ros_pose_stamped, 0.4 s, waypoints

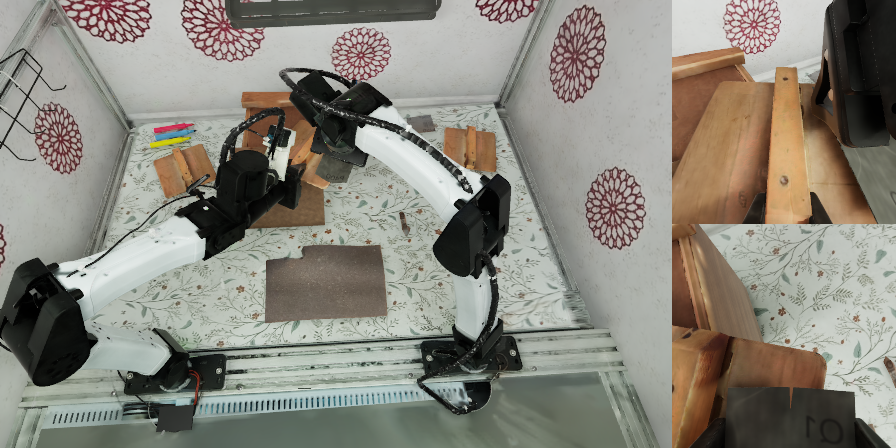R 380 -66 250, 56 -7 -82, -34 -93 -15, 64. L 335 32 249, 80 -48 -35, -51 -86 0, 19. Camera -186 -29 861, 53 -2 -85, -6 -100 -2
right_pose: {position: {x: 0.3798, y: -0.0656, z: 0.2499}, orientation: {x: -0.937, y: 0.186, z: -0.297, w: 0.021}}
right_gripper: {position: 0.0638}
left_pose: {position: {x: 0.3352, y: 0.0321, z: 0.2492}, orientation: {x: 0.794, y: -0.217, z: 0.548, w: 0.151}}
left_gripper: {position: 0.0193}

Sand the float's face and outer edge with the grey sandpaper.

right_pose: {position: {x: 0.4163, y: -0.0937, z: 0.2439}, orientation: {x: -0.935, y: 0.189, z: -0.299, w: -0.006}}
right_gripper: {position: 0.0538}
left_pose: {position: {x: 0.3314, y: 0.0363, z: 0.2272}, orientation: {x: 0.813, y: -0.229, z: 0.518, w: 0.135}}
left_gripper: {position: 0.0000}
